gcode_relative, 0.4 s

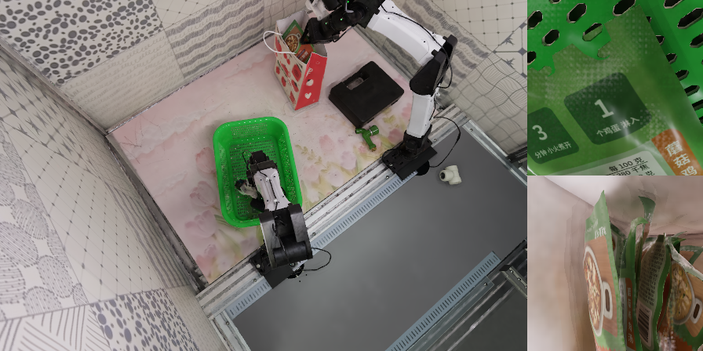R 474 -156 257, 51 24 -83, -17 -91 -37, 29. L 142 249 26, -19 7 -98, 40 -91 -14, 0. Camera -15 389 1033, 24 -19 -95, -59 -81 1

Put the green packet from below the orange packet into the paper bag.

T1 G91 G1 X-39.0 Y9.9 Z32.2 A-6.7 B0.4 C6.2 S29.7
T2 G91 G1 X14.7 Y-7.0 Z2.1 A1.1 B2.0 C-0.3 S0.0
